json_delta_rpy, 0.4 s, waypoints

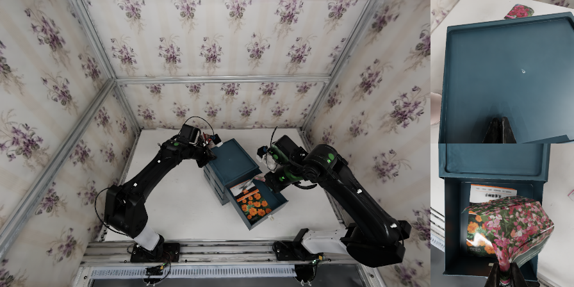R 171 -146 311, 28 21 -94, 54 -84 -3, 8. L 341 52 233, 27 -69 -67, -93 -36 -1, 0. Camera -133 49 889, 65 0 -76, -1 -100 0

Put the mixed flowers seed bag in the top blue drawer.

{"right": {"position": {"x": -37.3, "y": 26.1, "z": -72.1}, "rotation": {"roll": -8.2, "pitch": 11.7, "yaw": -4.0}, "grip": 0.00}, "left": {"position": {"x": -2.7, "y": 3.9, "z": -12.6}, "rotation": {"roll": 2.4, "pitch": 2.0, "yaw": 0.7}}}
